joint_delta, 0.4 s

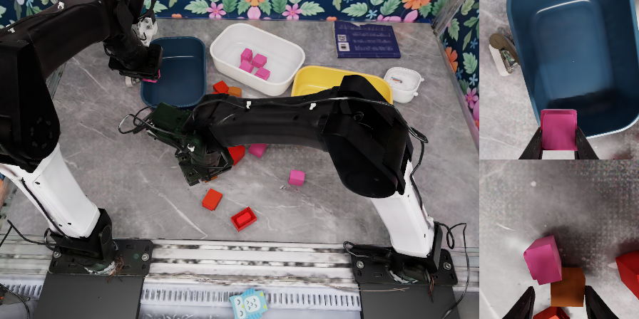R joints 68 126 96 -51 7 40, 191 109 33, 16 10 -98, 47 -88 -2, 51. L joints -8 100 79 -49 0 0, 395 248 126, 33 -4 -94, -14 -99 0, 31. Camera -133 20 693, 48 2 -88, 3 -100 0

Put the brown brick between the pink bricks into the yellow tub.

R495512491509498490468 L500500500500500500487
